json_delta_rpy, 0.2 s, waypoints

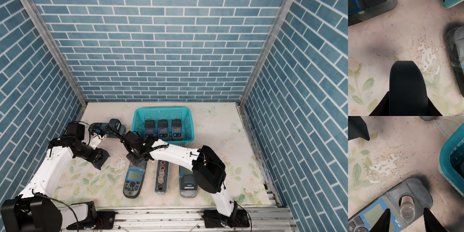R 261 125 111, 31 37 -88, 76 -64 -1, 46. L 258 304 131, 31 -15 -94, -42 -91 0, 41. Camera -131 -52 890, 64 -2 -76, -2 -100 1

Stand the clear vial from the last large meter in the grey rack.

{"right": {"position": {"x": 3.1, "y": -1.7, "z": -37.6}, "rotation": {"roll": -1.6, "pitch": 1.1, "yaw": 0.0}, "grip": 0.41}, "left": {"position": {"x": 0.0, "y": 0.0, "z": -0.1}, "grip": 0.32}}
